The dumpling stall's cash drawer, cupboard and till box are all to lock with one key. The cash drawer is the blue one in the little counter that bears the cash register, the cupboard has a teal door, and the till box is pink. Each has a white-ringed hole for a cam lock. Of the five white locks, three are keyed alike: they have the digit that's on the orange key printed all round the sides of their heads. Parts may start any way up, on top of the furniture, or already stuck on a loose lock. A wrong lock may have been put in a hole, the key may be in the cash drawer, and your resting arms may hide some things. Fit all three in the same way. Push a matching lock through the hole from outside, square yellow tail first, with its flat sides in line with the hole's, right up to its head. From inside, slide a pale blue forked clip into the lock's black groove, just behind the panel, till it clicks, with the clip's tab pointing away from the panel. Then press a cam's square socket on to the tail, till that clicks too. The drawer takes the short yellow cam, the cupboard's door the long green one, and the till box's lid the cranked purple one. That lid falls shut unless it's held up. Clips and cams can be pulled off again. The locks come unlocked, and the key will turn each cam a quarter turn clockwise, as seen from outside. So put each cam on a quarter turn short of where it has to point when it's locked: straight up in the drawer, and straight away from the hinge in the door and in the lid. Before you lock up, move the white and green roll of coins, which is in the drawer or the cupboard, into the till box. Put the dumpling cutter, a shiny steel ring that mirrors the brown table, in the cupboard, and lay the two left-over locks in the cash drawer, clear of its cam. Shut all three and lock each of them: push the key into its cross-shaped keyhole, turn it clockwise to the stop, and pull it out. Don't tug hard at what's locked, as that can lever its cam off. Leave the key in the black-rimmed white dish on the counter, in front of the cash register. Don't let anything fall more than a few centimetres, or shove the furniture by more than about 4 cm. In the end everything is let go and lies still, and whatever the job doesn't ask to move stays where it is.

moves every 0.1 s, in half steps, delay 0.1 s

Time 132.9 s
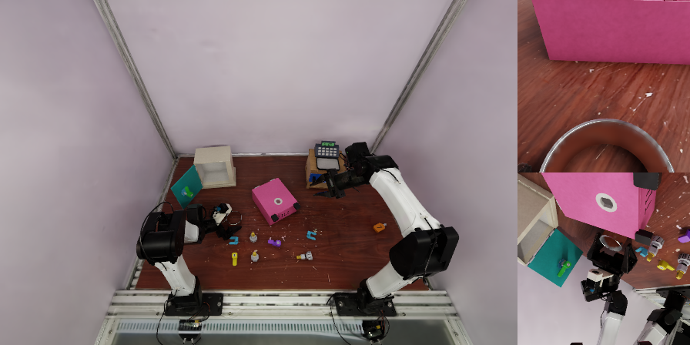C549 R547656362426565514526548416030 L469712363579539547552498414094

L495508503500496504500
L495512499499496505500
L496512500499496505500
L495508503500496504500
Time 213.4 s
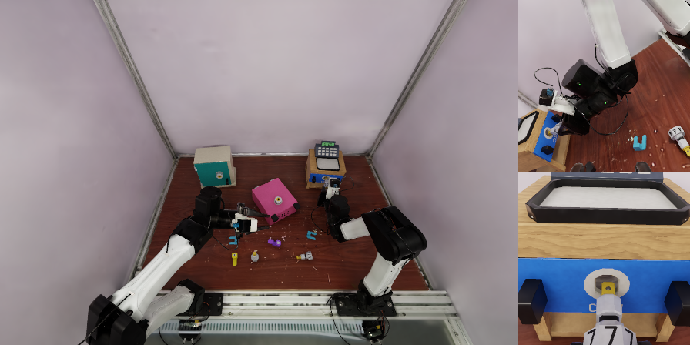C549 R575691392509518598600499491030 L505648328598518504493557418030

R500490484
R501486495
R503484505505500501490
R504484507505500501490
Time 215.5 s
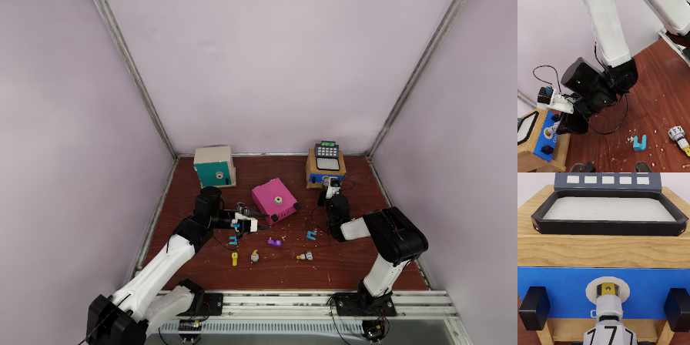C549 R575690392509517598600499491030 L505648328598518504493557418030

R504512507497502502490
R504504507501502502490
R502504503
R502506503
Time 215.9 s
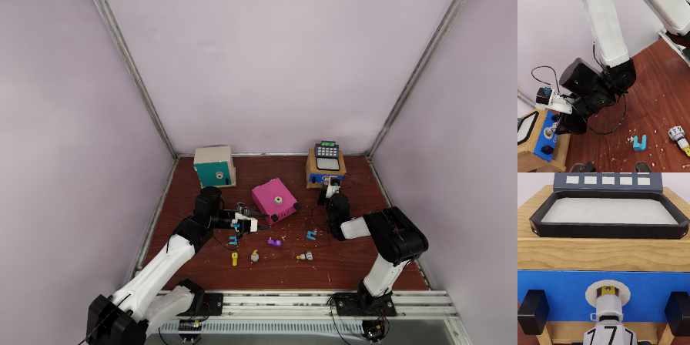C549 R575689393509517598600499491030 L505648328598518504493557418030

R502506503
R500506504
R500506504
R500506504
R502504503
R501504502
R503504501
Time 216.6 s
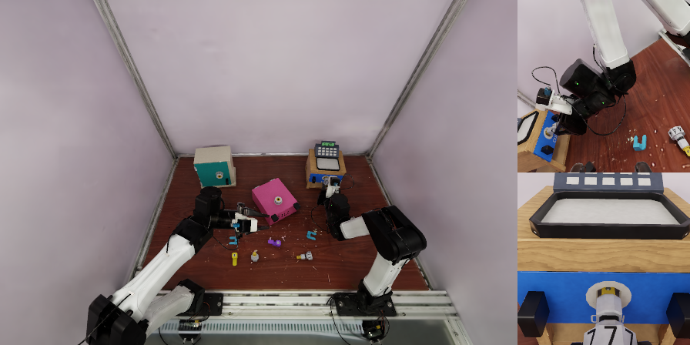C549 R575690393509516598600499491030 L505648328598518504493557418030

R503504501
hold
R502504499
hold
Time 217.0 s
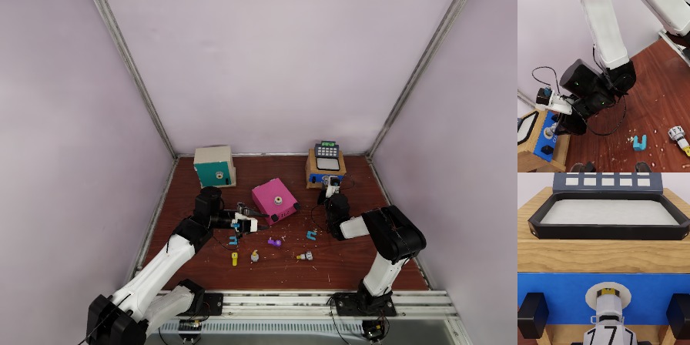C549 R575690394509516598600500491030 L505648328598518504493557418030

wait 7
R500504500
R500506500
R500506500
R500506500
R498502501
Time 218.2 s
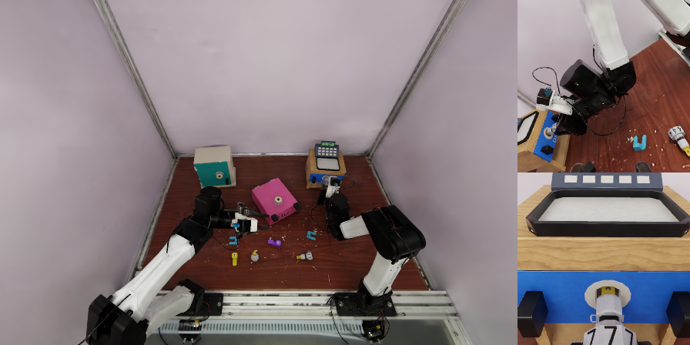C549 R575690394509517598600500491030 L505648328598518504493557418030

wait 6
R499500503
R500500504
R501500506
R501502506
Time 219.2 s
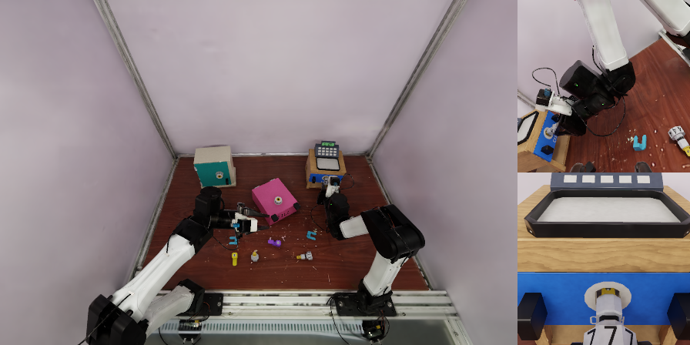C549 R575690394510516598600500490030 L505648328598518504493557418030

R502502508
R502502508
R503502510
R501502509
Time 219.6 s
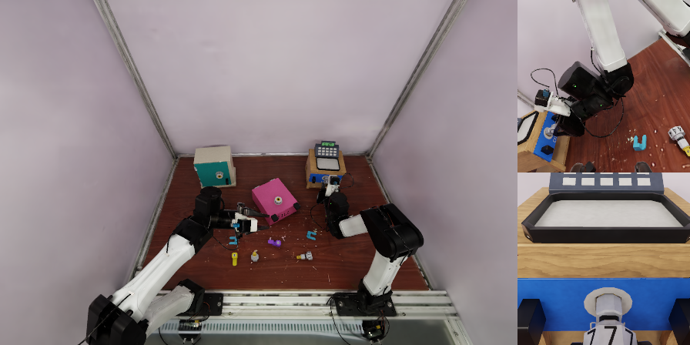C549 R575690396510516598599500490030 L505648328598518504493557418030

R502502508
R500500504
hold
hold
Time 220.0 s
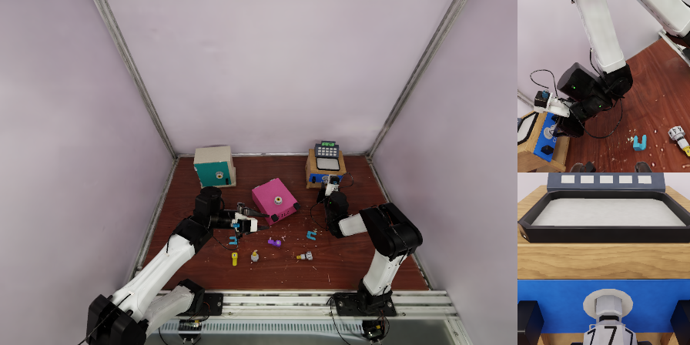C549 R576690396510517598599500490030 L505648328598518504493557418030

R501502513497498499490
R501504522
R501504522496498500490
R501502518
R499502514
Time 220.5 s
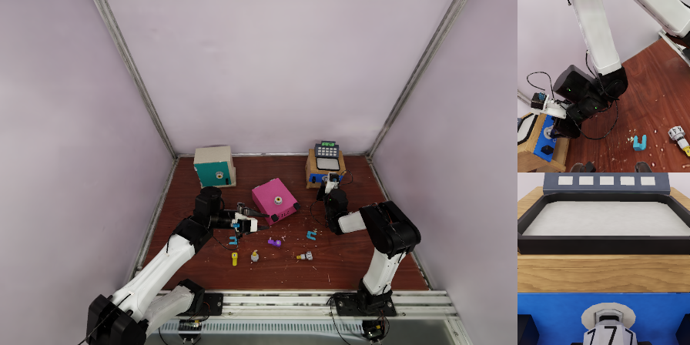C549 R576691400510518598600500490030 L505648328598518504493557418030

R500500516
R499498514500500500490
R500498512
R502494511503500501490
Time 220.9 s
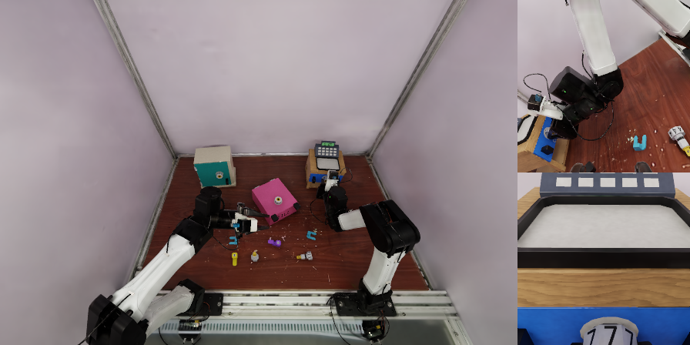C549 R576690402510518598600500490030 L505648328598518504493557418030

R500496504
R499498503502498499490
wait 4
R499498503502500499539
R499498503502500499539
R501500502500500500532
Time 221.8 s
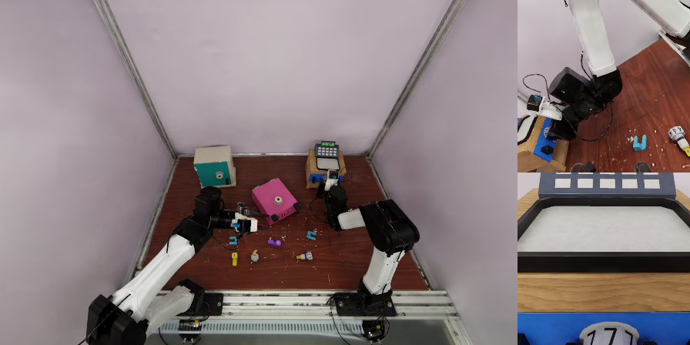C549 R576690403510518598599500490066 L505648328598518504493557418030

hold
R498502497
R496502498
R498502497
hold
R498502497
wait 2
R495488484504502502500
R489474469506504506500
R490474459506504506500
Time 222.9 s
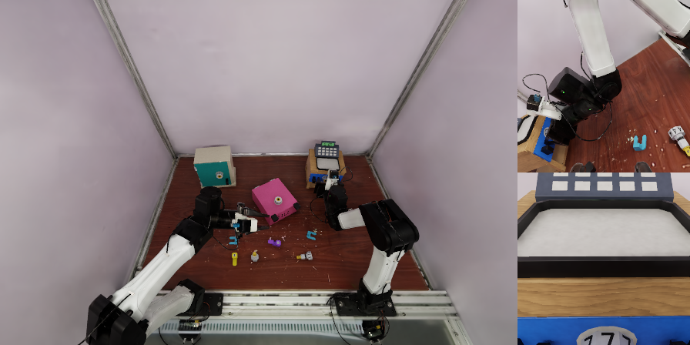C549 R576691401510519598599500489068 L505648328598518504493557418030

R491470457506504506500
R494472462501508506500
R493476465498510508500
R470488460484510509466
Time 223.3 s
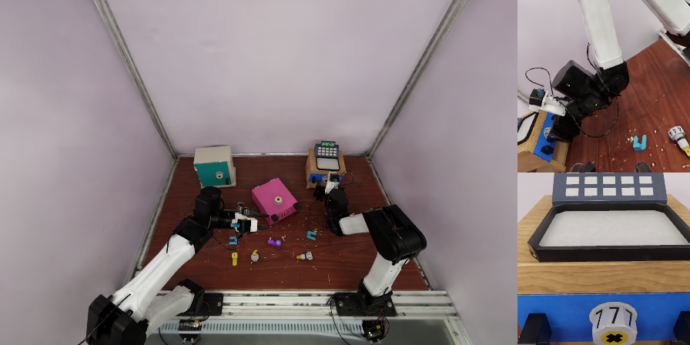C549 R574686396510517598599502489068 L505648328598518504493557418030

R453504451470512508466
R445506453469508506482
R453500463475508505500
R471496473483508503500
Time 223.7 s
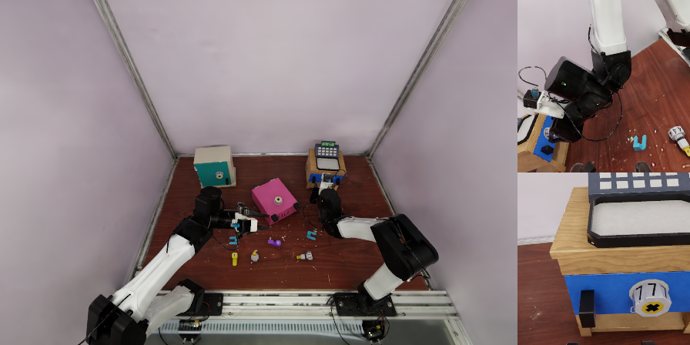C549 R563684389509528596599505490035 L505648328598518504493557418030

R482496489488504500500
R487492505495500499500
R493488508
R497494511499500498500
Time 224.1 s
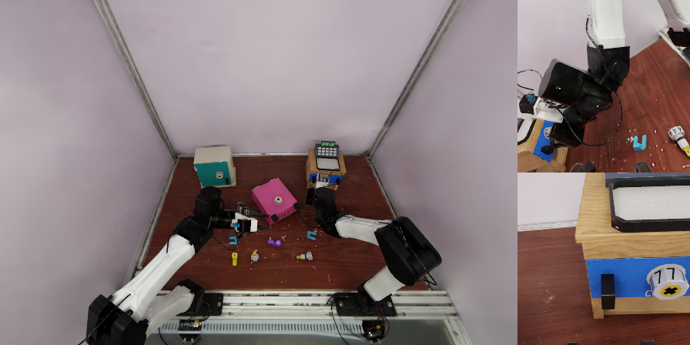C549 R560684389509532594599504490035 L505648328598518504493557418030

R502506511
R503512512495500496500
R503516512495500496500
R504516514495498496500
